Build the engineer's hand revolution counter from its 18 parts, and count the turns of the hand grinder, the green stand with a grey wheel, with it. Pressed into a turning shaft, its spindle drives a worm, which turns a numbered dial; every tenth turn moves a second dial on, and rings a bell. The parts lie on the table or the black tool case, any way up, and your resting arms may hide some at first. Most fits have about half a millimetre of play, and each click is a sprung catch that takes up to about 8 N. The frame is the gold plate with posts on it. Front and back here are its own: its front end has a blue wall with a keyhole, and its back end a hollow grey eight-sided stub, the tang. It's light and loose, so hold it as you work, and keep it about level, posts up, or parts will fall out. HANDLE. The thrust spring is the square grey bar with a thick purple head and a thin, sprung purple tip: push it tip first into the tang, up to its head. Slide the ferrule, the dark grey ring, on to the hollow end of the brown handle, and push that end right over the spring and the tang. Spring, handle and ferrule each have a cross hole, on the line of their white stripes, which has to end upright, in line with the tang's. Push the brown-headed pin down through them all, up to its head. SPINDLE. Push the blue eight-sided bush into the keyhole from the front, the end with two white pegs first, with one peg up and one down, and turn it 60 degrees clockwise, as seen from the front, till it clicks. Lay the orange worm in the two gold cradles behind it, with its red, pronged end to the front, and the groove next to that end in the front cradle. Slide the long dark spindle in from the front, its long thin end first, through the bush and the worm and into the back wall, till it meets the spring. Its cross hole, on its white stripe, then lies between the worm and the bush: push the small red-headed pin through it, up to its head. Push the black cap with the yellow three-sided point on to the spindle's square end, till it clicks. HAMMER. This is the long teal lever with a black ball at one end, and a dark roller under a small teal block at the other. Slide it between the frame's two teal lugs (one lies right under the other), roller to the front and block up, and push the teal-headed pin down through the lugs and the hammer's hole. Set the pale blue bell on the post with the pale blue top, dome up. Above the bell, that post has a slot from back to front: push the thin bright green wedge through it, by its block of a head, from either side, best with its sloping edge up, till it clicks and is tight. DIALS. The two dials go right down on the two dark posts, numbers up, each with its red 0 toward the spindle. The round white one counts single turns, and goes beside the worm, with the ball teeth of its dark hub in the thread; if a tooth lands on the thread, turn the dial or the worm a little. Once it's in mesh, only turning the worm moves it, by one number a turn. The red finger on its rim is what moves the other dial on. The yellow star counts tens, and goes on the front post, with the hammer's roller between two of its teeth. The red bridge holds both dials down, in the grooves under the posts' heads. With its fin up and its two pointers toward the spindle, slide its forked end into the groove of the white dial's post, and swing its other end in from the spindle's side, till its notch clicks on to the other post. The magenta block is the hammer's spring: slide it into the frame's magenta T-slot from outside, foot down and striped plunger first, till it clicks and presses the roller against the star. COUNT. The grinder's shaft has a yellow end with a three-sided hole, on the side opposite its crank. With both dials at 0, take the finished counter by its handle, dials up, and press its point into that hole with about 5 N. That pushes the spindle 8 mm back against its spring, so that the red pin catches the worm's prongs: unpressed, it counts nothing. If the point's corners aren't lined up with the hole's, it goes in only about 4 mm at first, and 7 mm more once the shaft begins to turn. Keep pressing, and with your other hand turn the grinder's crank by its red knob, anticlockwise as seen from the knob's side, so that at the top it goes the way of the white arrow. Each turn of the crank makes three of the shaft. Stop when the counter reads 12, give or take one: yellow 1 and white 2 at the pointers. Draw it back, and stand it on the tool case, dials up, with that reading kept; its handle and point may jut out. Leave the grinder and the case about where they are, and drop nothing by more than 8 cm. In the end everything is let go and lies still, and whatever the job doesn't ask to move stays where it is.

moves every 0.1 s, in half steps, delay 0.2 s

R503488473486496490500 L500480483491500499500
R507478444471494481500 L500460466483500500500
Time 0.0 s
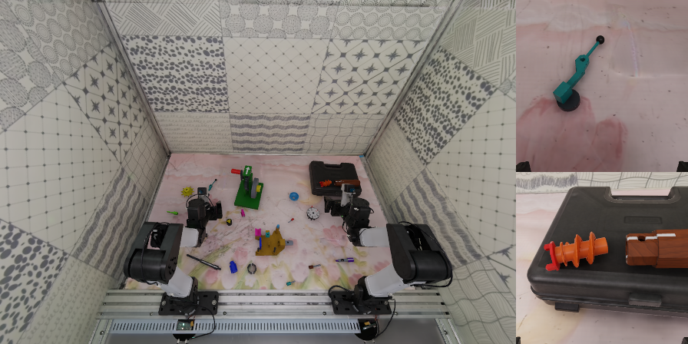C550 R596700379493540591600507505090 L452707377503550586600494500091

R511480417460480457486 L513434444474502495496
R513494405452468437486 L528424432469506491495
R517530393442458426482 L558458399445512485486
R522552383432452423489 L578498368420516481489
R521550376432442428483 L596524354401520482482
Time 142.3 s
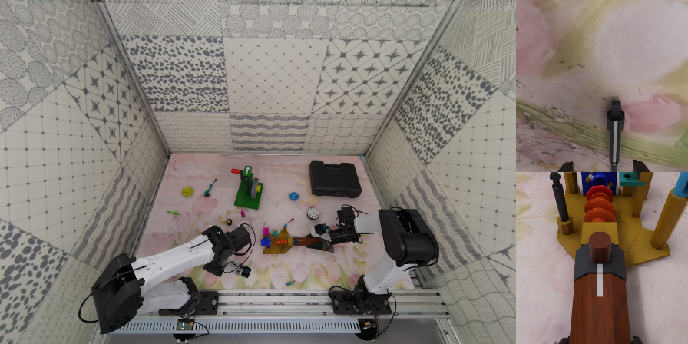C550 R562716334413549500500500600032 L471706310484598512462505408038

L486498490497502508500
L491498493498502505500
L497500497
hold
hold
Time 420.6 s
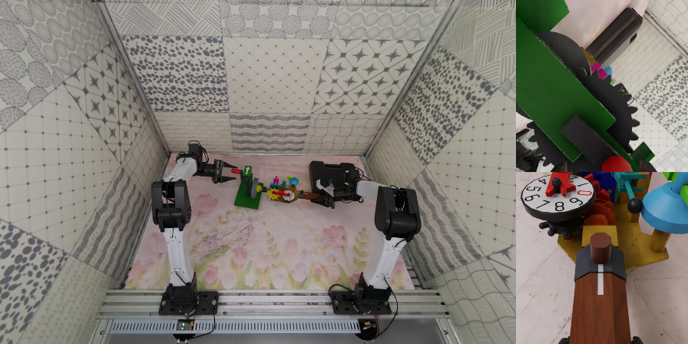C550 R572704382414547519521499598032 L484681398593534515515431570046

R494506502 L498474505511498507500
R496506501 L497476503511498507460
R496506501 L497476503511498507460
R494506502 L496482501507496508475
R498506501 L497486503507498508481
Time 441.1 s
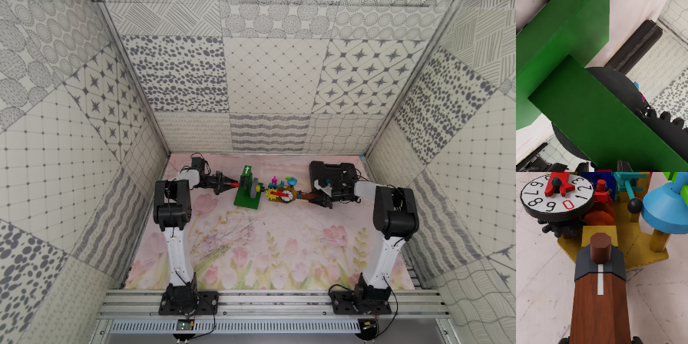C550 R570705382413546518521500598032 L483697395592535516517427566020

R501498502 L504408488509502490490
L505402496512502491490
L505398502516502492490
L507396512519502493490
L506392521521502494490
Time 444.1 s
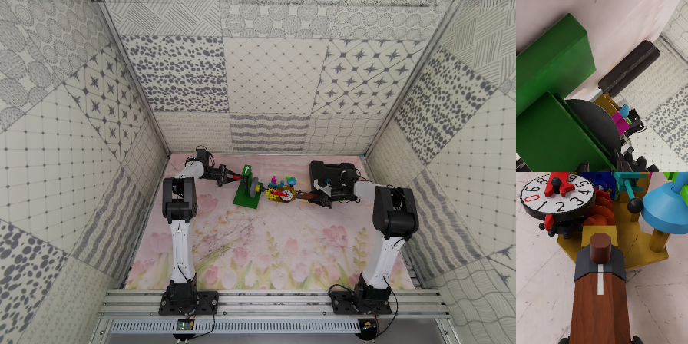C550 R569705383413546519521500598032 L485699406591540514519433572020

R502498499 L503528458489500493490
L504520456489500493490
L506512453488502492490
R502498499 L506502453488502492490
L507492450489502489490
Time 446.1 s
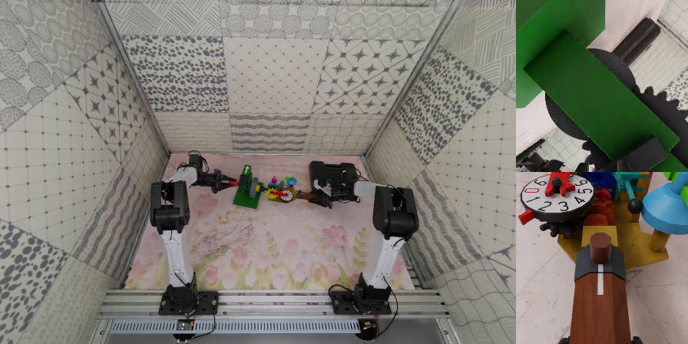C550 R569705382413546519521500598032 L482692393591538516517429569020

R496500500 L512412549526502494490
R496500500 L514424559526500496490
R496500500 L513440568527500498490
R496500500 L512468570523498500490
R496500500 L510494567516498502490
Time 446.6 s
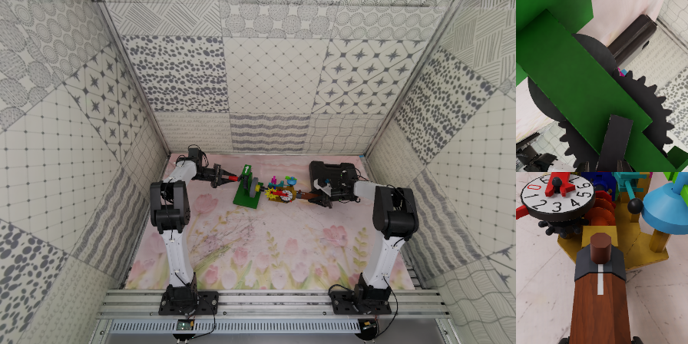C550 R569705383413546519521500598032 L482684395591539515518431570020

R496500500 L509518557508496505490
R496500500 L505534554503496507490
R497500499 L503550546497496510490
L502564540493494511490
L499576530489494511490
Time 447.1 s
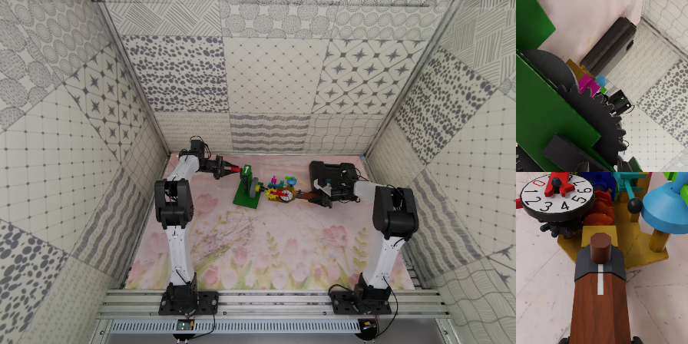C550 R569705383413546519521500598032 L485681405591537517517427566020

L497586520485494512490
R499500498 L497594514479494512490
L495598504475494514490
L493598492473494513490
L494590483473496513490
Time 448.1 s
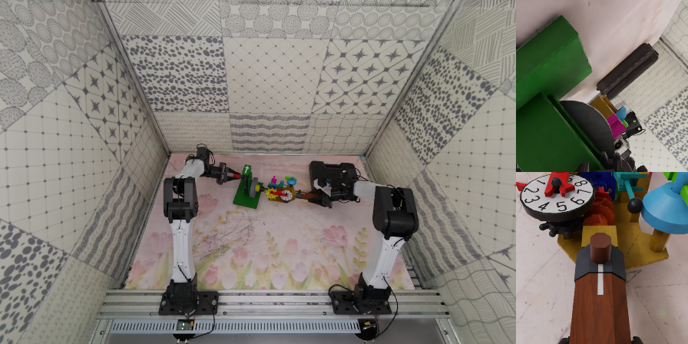C550 R569705383413546519521500598032 L485698407590541514519435573020

L509484512516502492490
L509486512512500493490
L509486512511500494490
L508488510509500495490
L508488510507500495490
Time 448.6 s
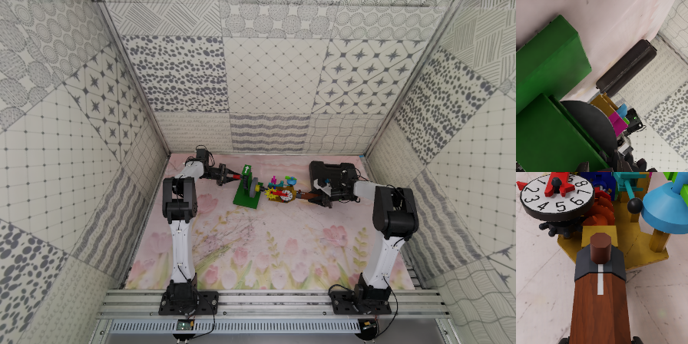C550 R569705383413546519521500598032 L485699407591539515518432571020

L508488510507500495490
L508488510507500495490
R499500498 L508488510507500495490
L508488510507500495490
R497500499 L504508494500504496490
L500528477497506497490
L499528464494506496490
L497528454491506493490
L497518452492504495490
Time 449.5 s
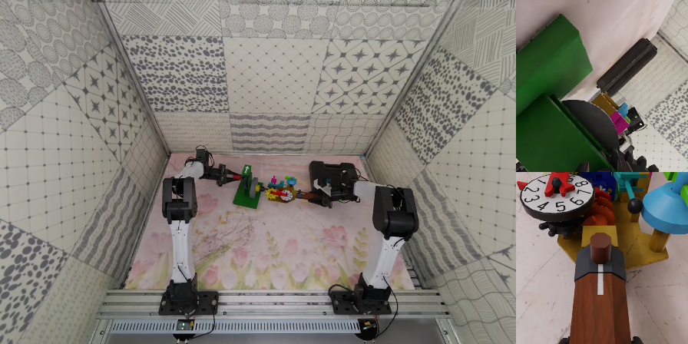C550 R569705383413546519521500598032 L485699406591538514518431570020

L498508456493502494490
L499496458496502495490
R499500498 L499488458495502493490
L500478460497502493490
L500468461499502492490
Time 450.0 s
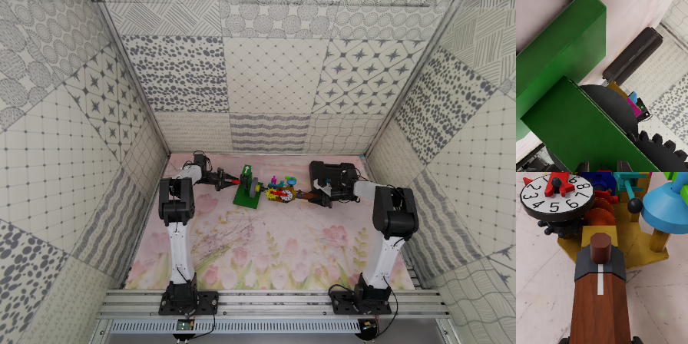C550 R569705383413546519521500598032 L484700400592536513518429568020

R501500497 L501460463499502492490
L501452468501502491490
L502444471502504493490
L503434473503504492490
L502426478505504492490
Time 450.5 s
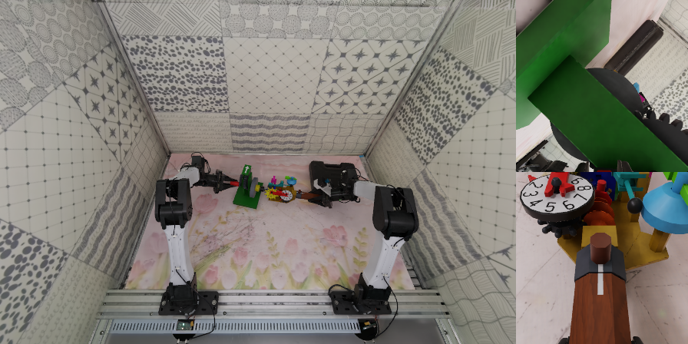C550 R569705383413546519521500598032 L483697396593535514517428567020

L502418482510504492490
L505412490512504491490
L505406496514504492490
L506404504517502494490
L507400512521502492490
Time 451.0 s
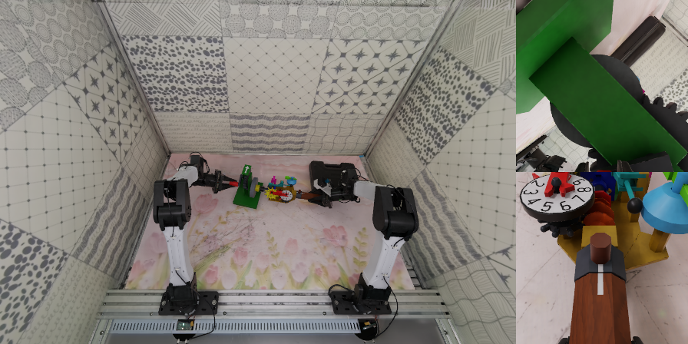C550 R569705383413546519521500598032 L482695394592536513518430569020

L508398521523502493490
L509396529526502494490
L509396541528502496490
L511400551533502496490
L513410563536502495490
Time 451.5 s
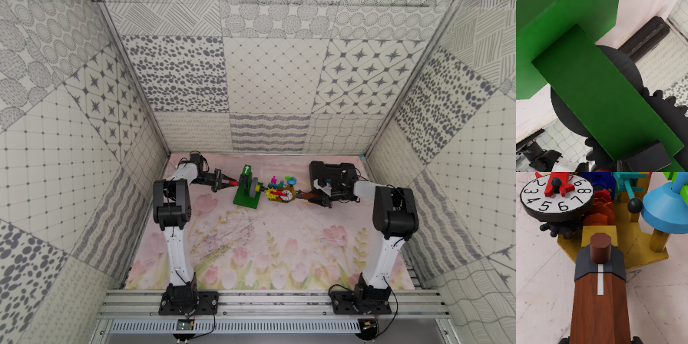C550 R569705383413546519521500598032 L482692393591539510520435574020

R499500498 L514424572536500493490
L517446577534500494490
R497500499 L515470580528498496490
L513500574522498500490
R497500499 L510526565510496503490
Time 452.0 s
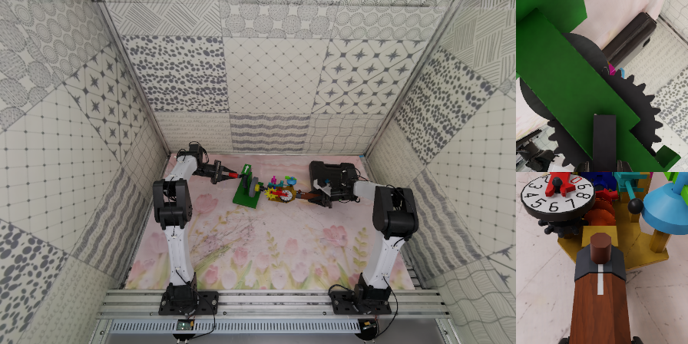C550 R569705383413546519521500598032 L483683399591540512521431569020

R496500500 L505546554502496506490
R496500500 L502562544497494508490
R496500500 L499574532489494511490
R496500500 L497584525483494513490
R496500500 L496592517480494514490
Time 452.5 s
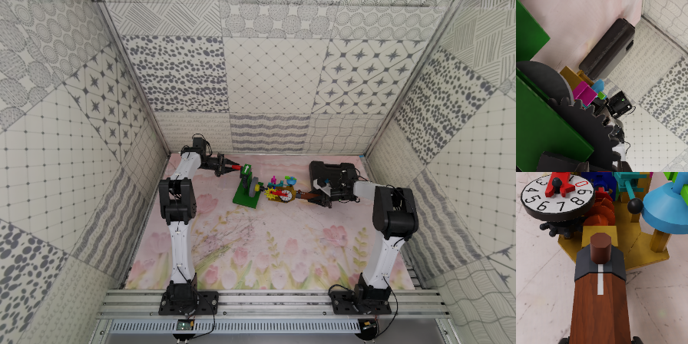C550 R569705383413546519521499598032 L485682408592536515519425563020

R494500500 L494598507475494514490
R494500500 L492598497473494514490
R494500500 L491598488469494514490
R496500501 L494584479472496511490
R496500501 L497560482481498507490
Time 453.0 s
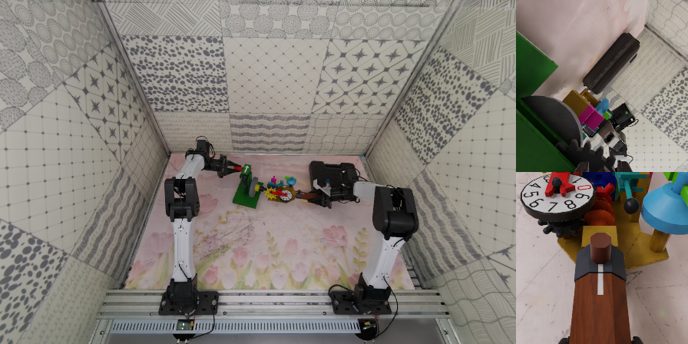C550 R569705383413546519521500598032 L486692412591539514520428566020

L496546491491498504490
L498548490492498501490
L500548483492498501490
L502548482493498498490
R496498501 L502544478492498497490
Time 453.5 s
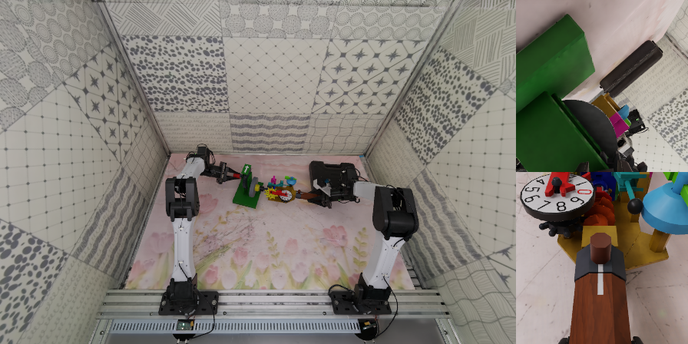C550 R569705383413546519521500598032 L485699408590541510521435573020

R498500501 L503542473492498497490
L503536469490498495490
L502530467490500495490
L504522464489500493490
L502514461489500493490
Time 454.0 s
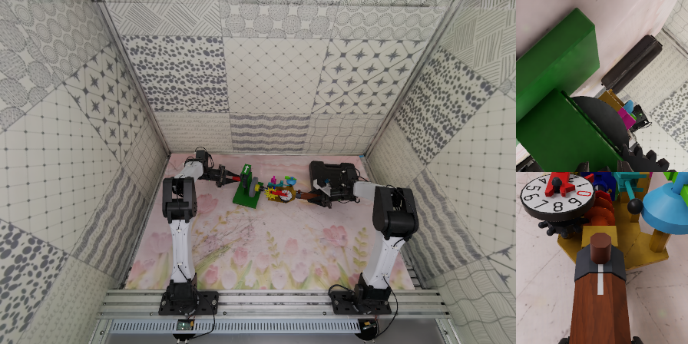C550 R569705383413546519521500598032 L484700405591539513520430569020

R498498501 L503506456488500492490
L502498454488502492490
R498498501 L502490454490502491490
L504482454490502491490
L502474454492502490490
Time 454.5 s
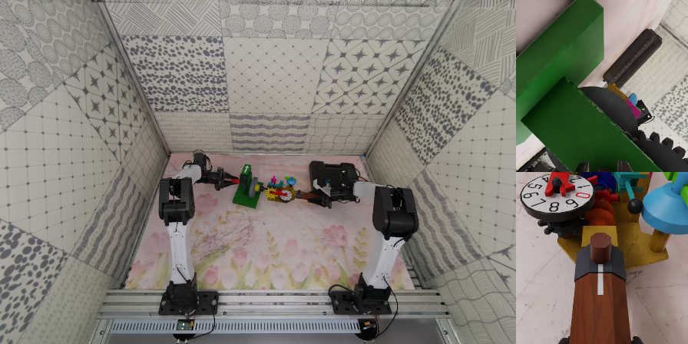C550 R569705383413546519521500598032 L483699401592537514519427566020

L503466458492502490490
L504458460492502490490
L505448462494502489490
L504440466496502489490
L506434470496502491490
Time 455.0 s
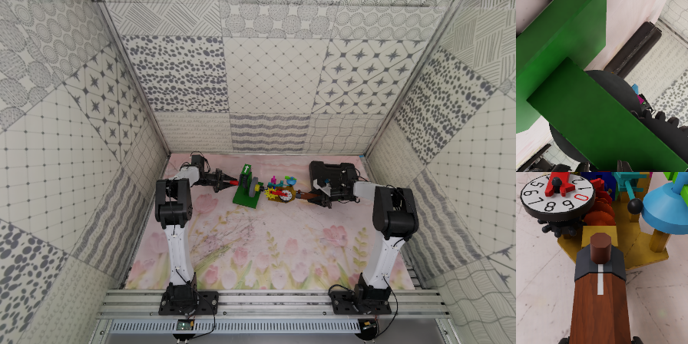C550 R569705383413546519521500598032 L482697397592536515519426564020

L506426476498502490490
L507420480501504491490
L508416486503502490490
L508410493505502492490
L509408501509502490490
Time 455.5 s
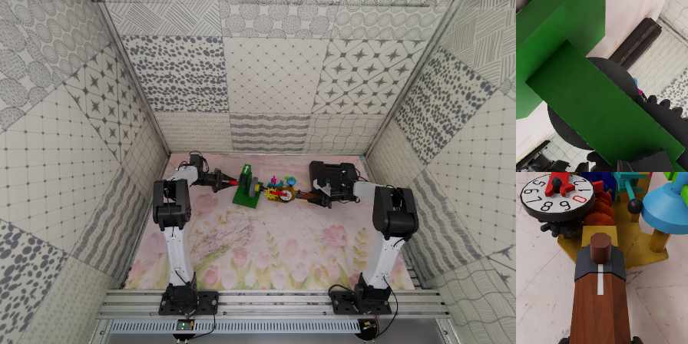C550 R569705383413546519521500598032 L482694395592537515519427566020

L510404509510502492490
L511404517512502493490
L513404527516502492490
L515410539521502492490
L517420549522502491490
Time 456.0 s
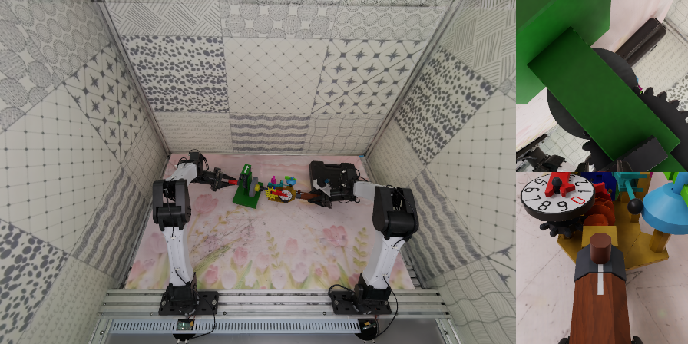C550 R569705382413546519521500598032 L481692394591540512520432571020

L518432559525500493490
L518444564527500492490
L517456562527500492490
L517472562523500493490
L516490554515500494490
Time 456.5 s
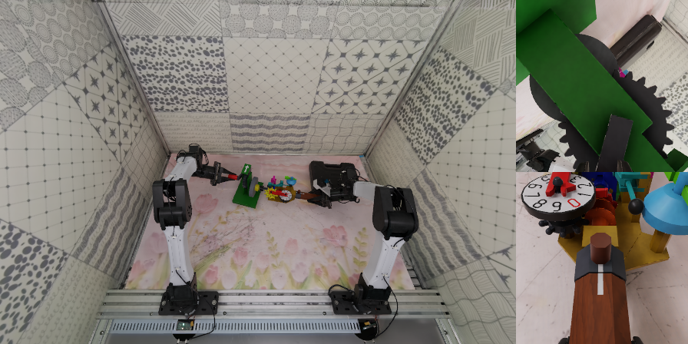C550 R569705382413546519521500598032 L482684397591541511521433571020

L514504544509500496490
L512510532
L509510518500500496490
R501498502 L509510507496500495490
L509510507496500495490
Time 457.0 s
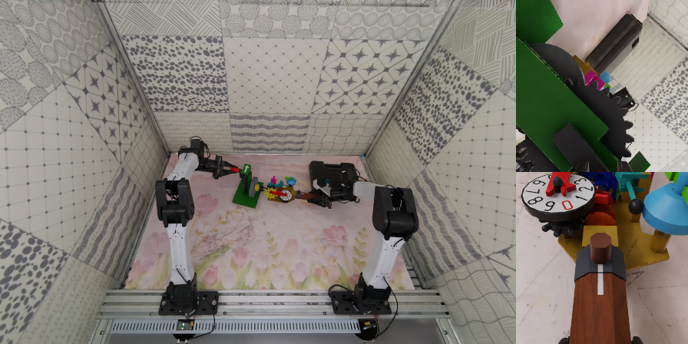C550 R568705382413546518521501598032 L484681403591538514520428567020

L508510505496500495490
L508510505496500495490
L508510505496500495490
R503498501 L508510505496500495490
L508510505496500495490
L508510505494500496490
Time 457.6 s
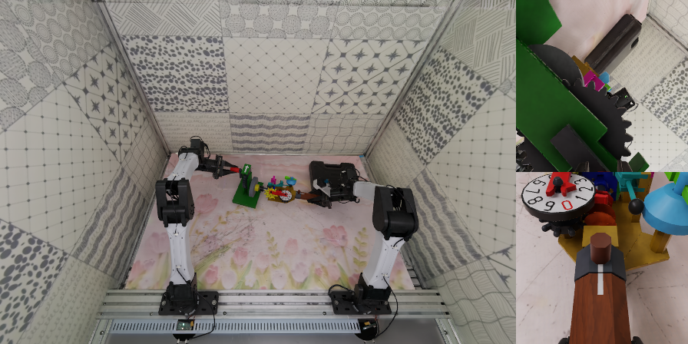C550 R568705382413546518521500598032 L484681404592538514520428566020

L508510503494500496490
R501498502 L508510503494500496490
L507510502492500497490
L507512502492500497490
L507512502492500497490
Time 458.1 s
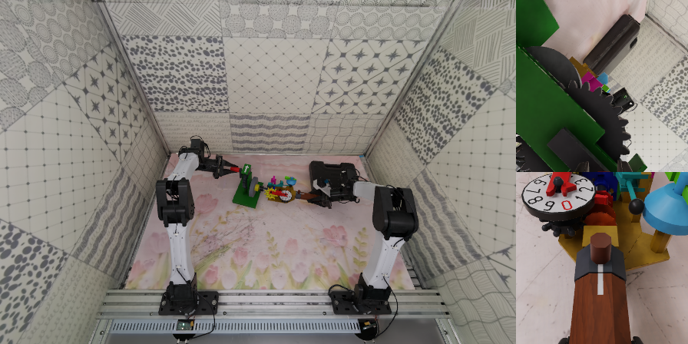C550 R568705382413546518521500598032 L484681404592538514520427566020

L507512502492500497490
L507510502492500497490
R517498494 L507510502492500497490
R533498485 L506510500492500497490
R549498482 L506510500492500497490
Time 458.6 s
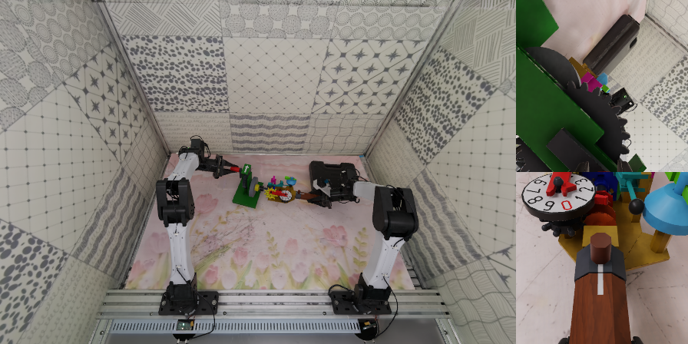C550 R568705382413546518521500598032 L484681404592537514520427566020

R559498480 L506510500492500497490
R566490481494504502490 L506510500492500497490
R566482483493506505490 L506510500492500497490
R564458493494514507490 L506510500492500497528
R561438498494522507490 L506510500492500497528
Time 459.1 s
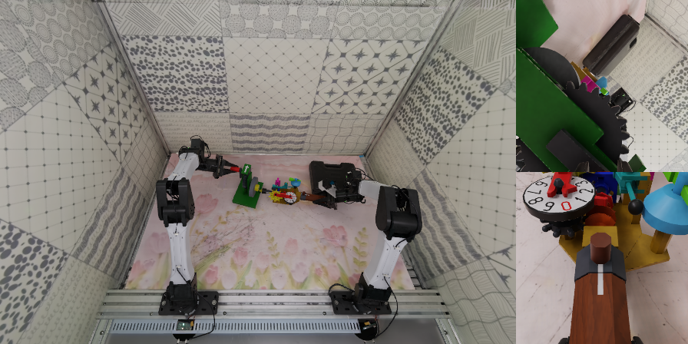C550 R575704380414547518520498598032 L484681404592537514520427565020

R547438499494520507490 L506510500492500497522
R546424504497524508490 L507484497499500492500
R550422507497530508490 L507466495503500492500
R547438506495528508490 L505466496506502493500
R559436508495532508490 L489458487507502495500
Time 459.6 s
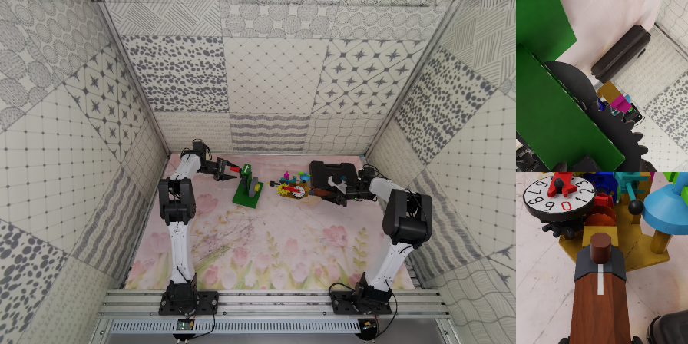C550 R583694381416547526528497596032 L484687405591540513520432570046

R564440510495536508490 L473452480507504495500
R559454510495532508490 L469452482507504497500
R570452514498538507490 L459448483507504497500
R577454518500542506490 L450452487507502497500
R572464515500540506490 L457460489507502497500
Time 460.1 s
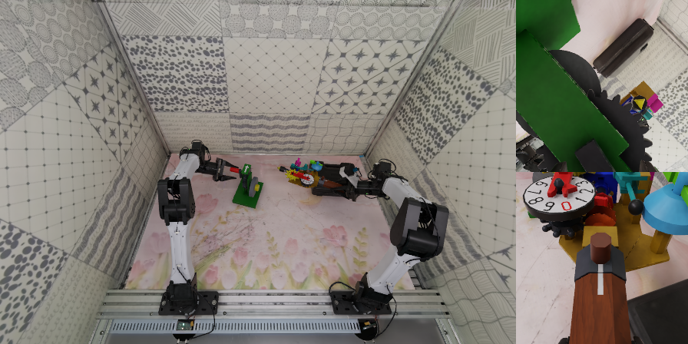C550 R590681382420546540544498590032 L483685402591540511521433571046

R586470523504546505490 L457472489
R597478529508552503490 L457480489
R609500533509558501490 L458478490
R619514536511560500490 L458480490
R596510534514546497490 L472490489496500495500
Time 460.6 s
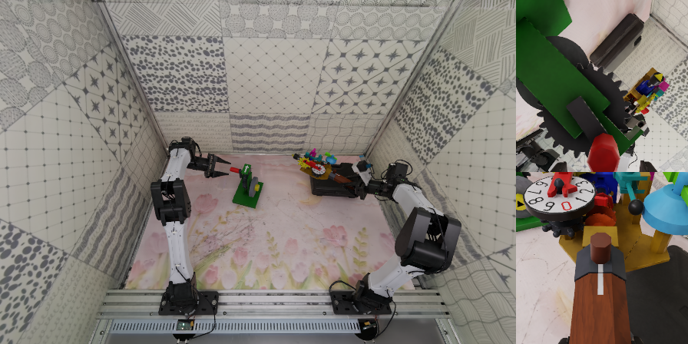C550 R601676383430543557564502577032 L475677401591540512522429567046

R587518533513542495490 L474490495498500494500
R580520531517538494490 L472488500499498496500
R568514528516530492490 L476488505
R569518525516528492490 L479496502
R568518528515526490490 L489504498
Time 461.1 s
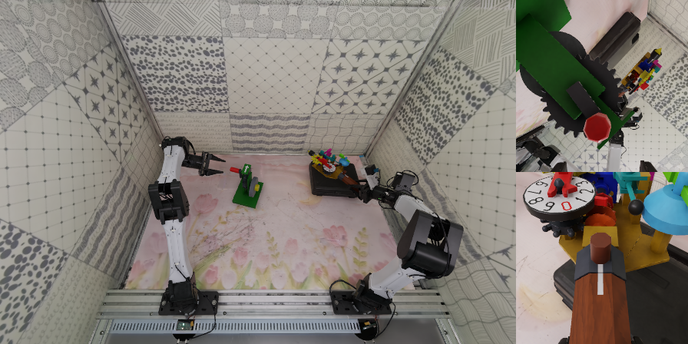C550 R611683385444543570580506560032 L469673401591540513522429566046

R561516524515522490490 L494508500
R557526521512520491490 L494508502
R553532521512518491490 L494508502
R550528519510516492490 L494506502
R549528518509516490490 L494504502
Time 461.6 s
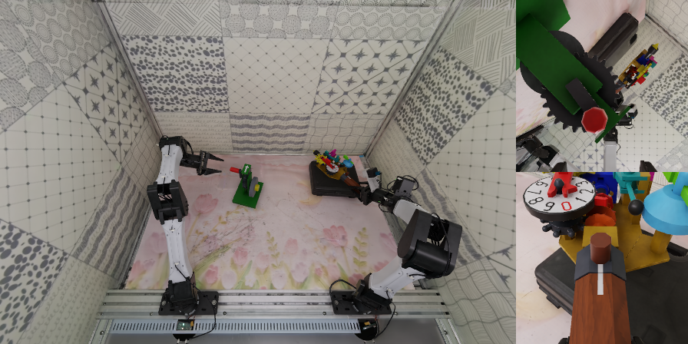C550 R614686386448542575583504555032 L468672401591540513522429567046

R549522518511516489490 L494498502
R548520518513514489490 L499496503
R547524516511514489490 L501496502
R547526516510514492490
R546526515510514492490
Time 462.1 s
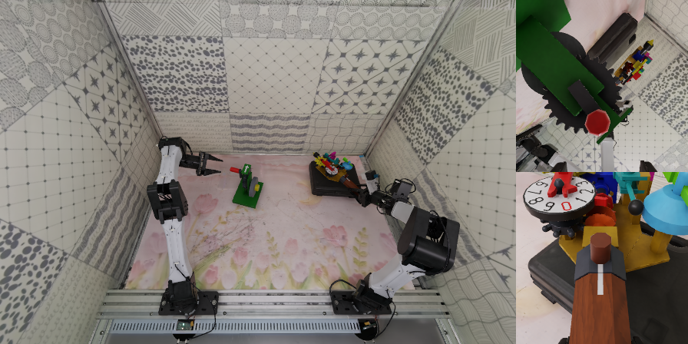C550 R614690386449542575584505554032 L467673401591539513520429567046

R546524515508514493490
R544516513509514490490
R544510515509514490490
R544508515511514489490
R544506515511514489490
